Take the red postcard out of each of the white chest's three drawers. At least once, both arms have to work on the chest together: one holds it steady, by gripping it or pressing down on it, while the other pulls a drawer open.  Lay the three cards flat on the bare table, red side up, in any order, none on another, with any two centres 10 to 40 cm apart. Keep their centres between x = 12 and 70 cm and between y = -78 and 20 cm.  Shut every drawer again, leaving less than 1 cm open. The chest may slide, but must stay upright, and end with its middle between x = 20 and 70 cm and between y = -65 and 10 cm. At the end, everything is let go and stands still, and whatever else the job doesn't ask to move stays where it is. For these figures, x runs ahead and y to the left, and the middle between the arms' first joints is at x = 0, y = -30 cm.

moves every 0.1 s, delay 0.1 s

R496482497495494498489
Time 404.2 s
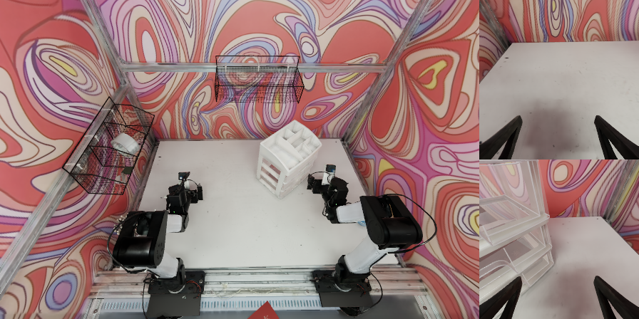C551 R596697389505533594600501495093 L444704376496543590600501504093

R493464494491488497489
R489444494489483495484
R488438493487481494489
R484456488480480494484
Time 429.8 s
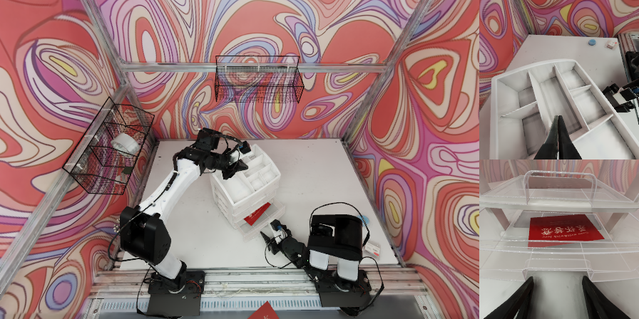C551 R529717331449540576582496557060 L509657363579557522522506403000

R501494500500501503500 L481545499488493512500
R502495500 L481545498488493512500
R500500500500500500500 L500500500500500500500
R500500500
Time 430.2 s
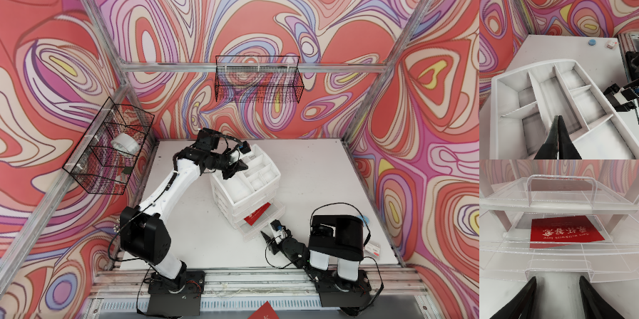C551 R529716331448539576582496558056 L509657363579557522522507403000

L499502501
L498502501
R505495493495501498500 L494510502498498503500
R510490485491501496500 L491518501496496505500
R511476485491501496500 L488524501494495507500
R515478488492502493500 L486530501492494509500
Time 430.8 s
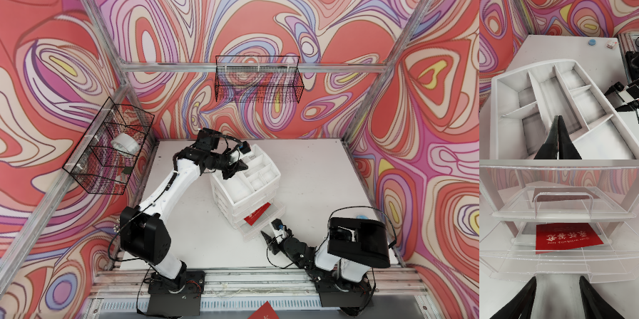C551 R528709329445538575581502558056 L509657363579557522522507403000

R517495492493502487500 L485533500492494509500
R514496495494502485500 L482539500490493511500
R511490497494501486500 L479545500488492512500
R508486499496501490500 L478547499488492513500
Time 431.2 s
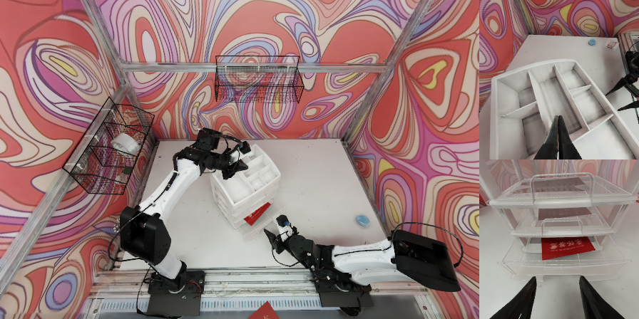C551 R530699327446541574582503558056 L509657363579557522522507403000

R498492510498501493500 L478547499488492513500
R492506520499501493500 L478547499488492513500
R483510530500501494500 L478547499488492513500
R474503534502499500500 L478547499488492513500
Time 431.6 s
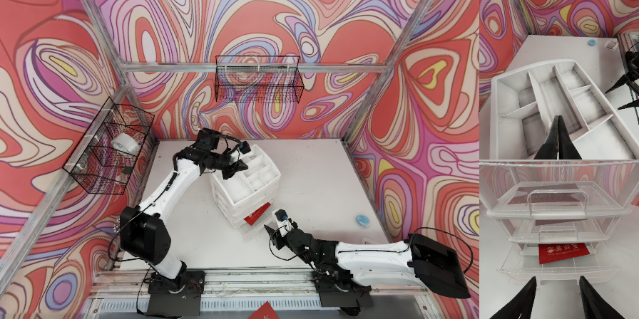C551 R530697331451546574583498556056 L509657363579557522522507403000

R466490535505497506500 L478547499488492513500
R464485535507496509500 L478547499488491513500
R468485529508496509500 L478547499488491514500
R472487525509496509500 L478547499488491514500
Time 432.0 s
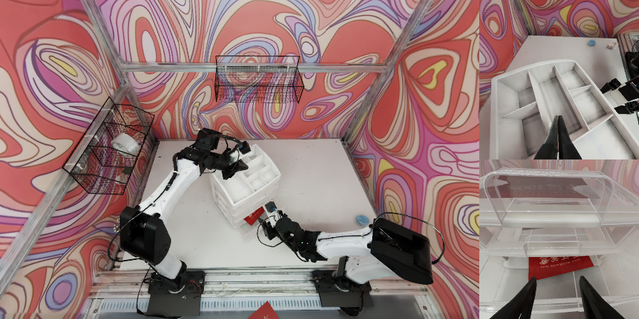C551 R524701341453547575584496555056 L509657363580557522522507403000

R478486519508497508500 L478547500487491514500
R482486515506497507500 L478547500487491514500
R486484511505498506500 L478547500488491514500
R489487509504498505500 L479546500488491513500
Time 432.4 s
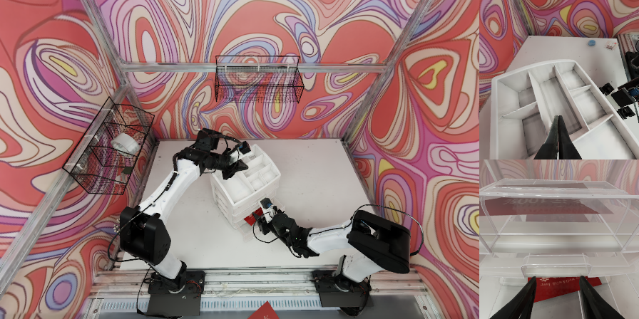C551 R519700345450541576583497556056 L509657363580557522522507403000

R492492506502498503515 L479546500488491513500
R495495504502499502515 L478546500488491514500
R496495502501499501508 L478547499487491514500
R496495500501499501505 L478547499487491514500
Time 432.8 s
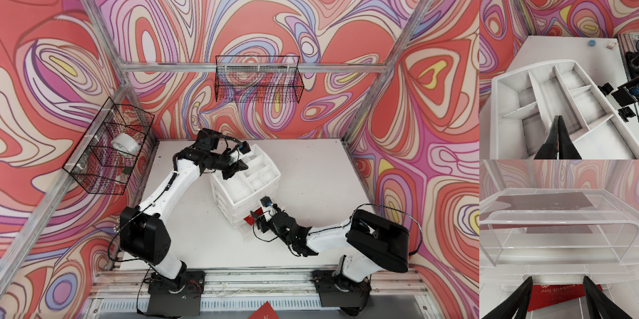C551 R518699346449539577583498556066 L509657363580557522522507403000

R500495495501499501505 L478546500488491514500
R505495491501499501505 L479546500488491513500
R512496480501499501505 L479546500488491513500
R516495475501499501505 L478546500488491514500
R512495480501500501505 L478547499487491514500
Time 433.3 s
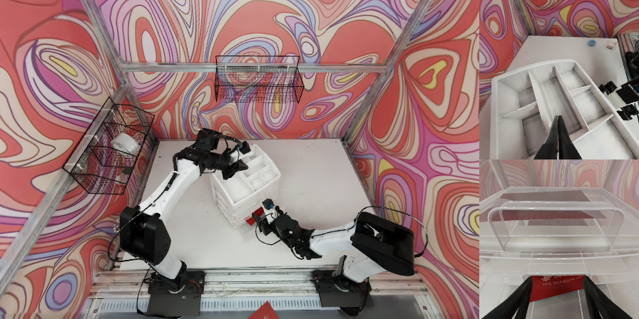C551 R521699343449539577583498556066 L509657363580557522522507403000

R510495483501500501505 L478547499487491514500
R508495486501500502505 L478546500488491514500
R508495485501500502505 L479546500488491513500
R507495487501500502505 L479546500488491513500
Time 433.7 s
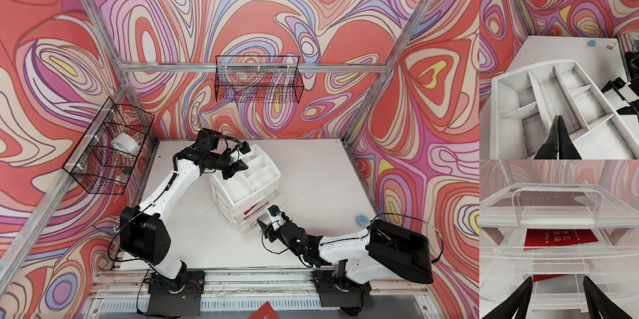C551 R525699337449539576583498556066 L509657363580557522522507403000

R505495490501500502505 L479546500488491514500
R503495493501500502505 L478547499487491514500
R502495493501500501505 L478547499487491514500
R502495493501500501505 L478547500487491514500
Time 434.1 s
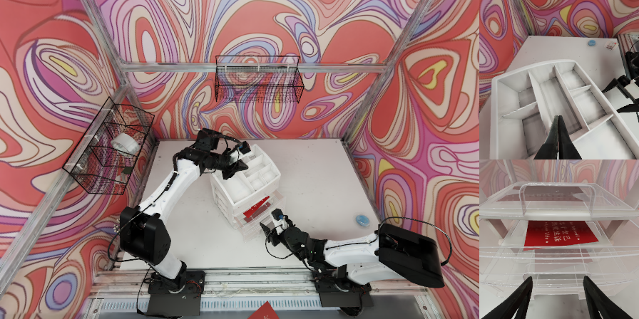C551 R528699334449539577583498556066 L509657363580557522522507403000

R503495492501500502505 L479546500488491514500
R503495492501499502505 L479546500488491513500
R501495495501499502489 L479546500488491513500
R499495497501499502489 L478546500488491514500
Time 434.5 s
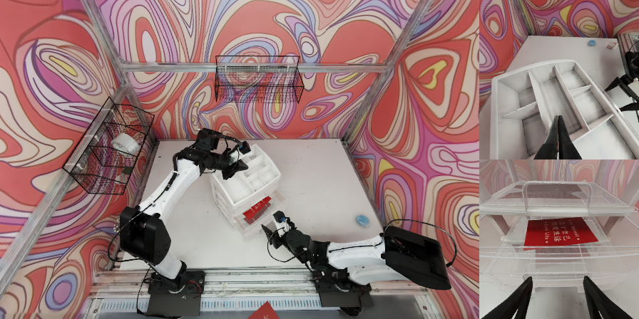C551 R529699332449539577583498556065 L509657363580557522522507403000

R498496499501500501493 L478547499487491514500
R499497499 L478547499487491514500
R499497499 L479546500488491514500
R500500500 L500500500500500500500
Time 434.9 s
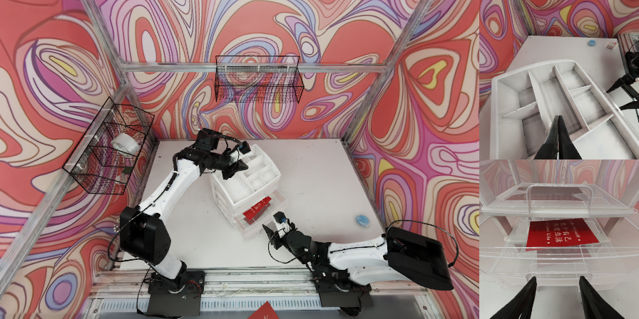C551 R529698331448538577582498557056 L509657363580557522522507403000

hold
L499502500
L498503500
L498503500
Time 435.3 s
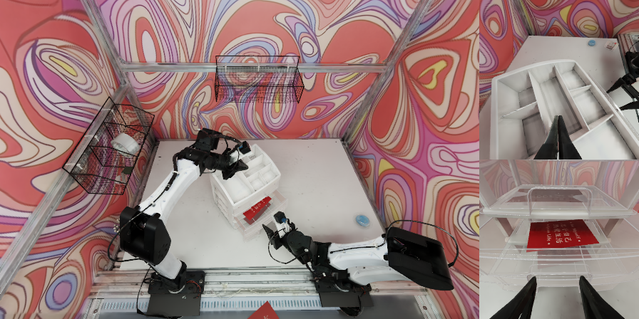C551 R529698331448537577582498557056 L509657363580557522522507403000

R501502500 L498503500
R501502499 L498503500
L498503500
L498503500
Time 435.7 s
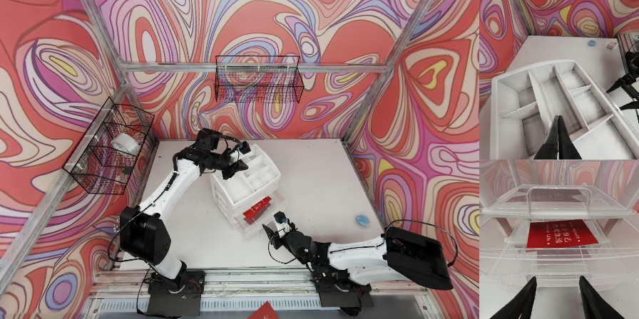C551 R529698331448537577583498556056 L509657363580557522522507403000

L498503500
L498503500
R507499493494499496500 L495511500497498503500
R513497485489499492500 L492519501495496506500
R512481486489499493500 L489525501493495508500
R507471490492499494500 L486531501491494509500
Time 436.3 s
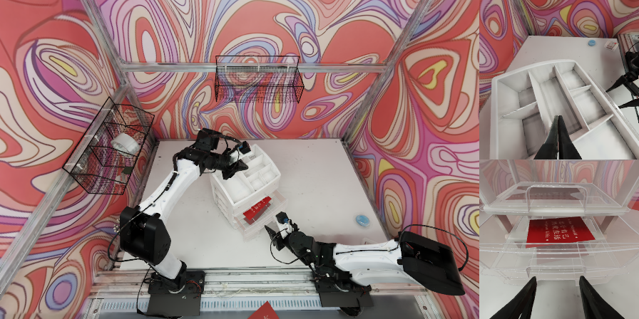C551 R531695329448540576582499557056 L509657363580557522522507403000

R506479493493500492500 L486533500491494510500
R506481495494499491500 L483539500489493512500
R505476497495499492500 L480546501488492513500
R503475499497500495500 L480547501487492514500
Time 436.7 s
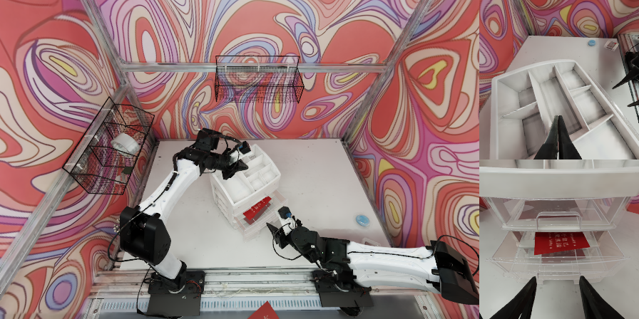C551 R531685328449544574582499557056 L509657363580557522522507403000

R495483510 L480547501487492514500
R488496520499500498500 L480547501487492514500
R481501530500499499500 L480546501487492514500
R473498534502498502500 L480547501487492514500
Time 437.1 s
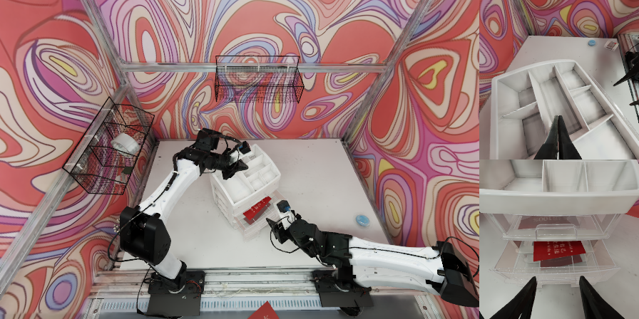C551 R530682332453548574583497555056 L509657363580557522522507403000

R468488534505496507500 L480546501487492514500
R466482533507496510500 L480547501488492514500
R470483528508496509500 L480547501488492514500
R474483524509496509500 L480547501487492514500
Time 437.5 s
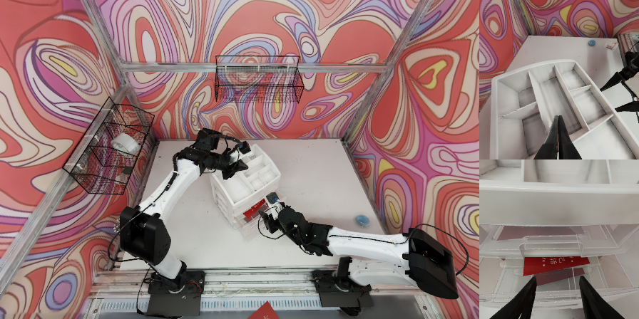C551 R524686342454547575584496555056 L509657363580557522522507403000

R480483518507496508500 L480547501487492514500
R484483515506497507500 L480547501488492514500
R487483510504497505500 L480547501488492514500
R488483507503497505500 L480547501487492514500
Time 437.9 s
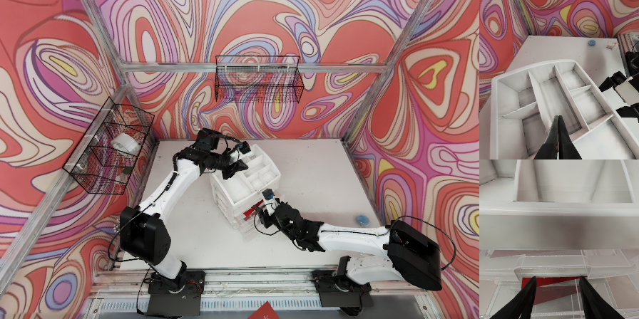C551 R520686346451542576583496555056 L509657364579557522522507403000

R490484506503498504515 L481546500487492513500
R491484506502498505516 L481546500487492513500
R494484505502499505511 L481547499487492513500
R503485510502505504500 L483546495486493513500
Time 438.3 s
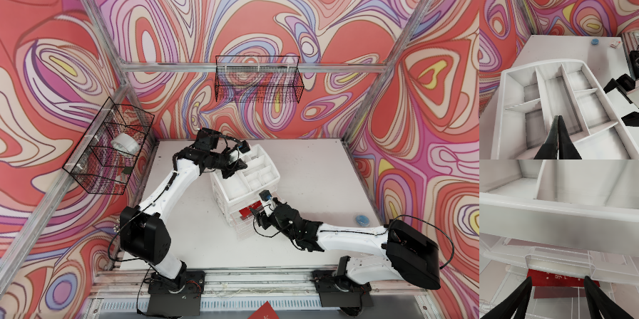C551 R517686344446541573579497561069 L508657365579557524523509403000

R508487504502505503500 L483546495486494512500
R511488498502505503500 L483546495486494512500
R519488488503504503500 L483546495485494512500
R523492479502503501500 L483546495485494512500
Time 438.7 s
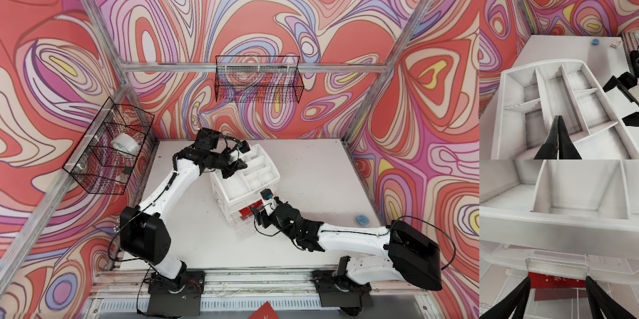C551 R518683345447539575581498558071 L508657365579557524524509403000

R518500478 L483546495486494512500
R514503480 L483546495486494512500
R514508483498500497500 L483546495486494512500
R514509482497500497500 L483546495485494512500
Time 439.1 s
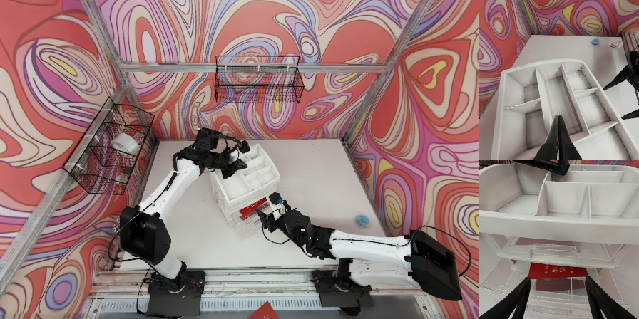C551 R523680340447535577582499557071 L508657365579557524524509403000

R513508483497500498500 L483546495485494512500
R510507486498499498500 L483546495486494512500
R509509489498499497500 L483546495486494512500
R508509490498499497500 L483546495485494512500
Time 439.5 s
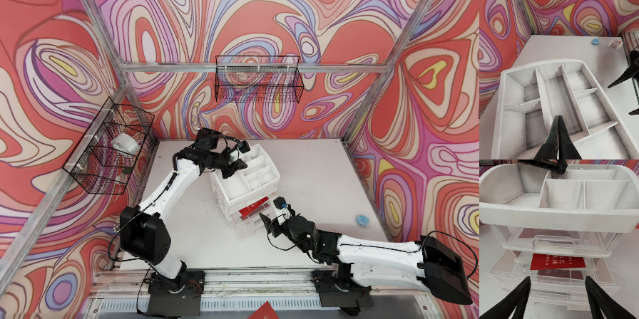C551 R526680336447535578583499556071 L508657365579557524524509403000

R507508489498499497500 L483546495485494512500
R508507488498499498500 L483546495486494512500
R508507488498499498500 L483546495486494512500
R506508491498499497485 L483546495485494512500
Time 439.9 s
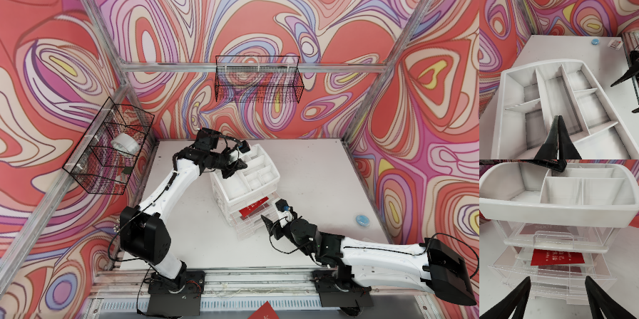C551 R528680334448535578583499556071 L508657365579557524524509403000

R504508493498499497485 L483546495485494512500
R503508495498499497492 L483546495486494512500
R503507495498499498500 L483546495486494512500
R502507496498499498500 L483546495485494512500
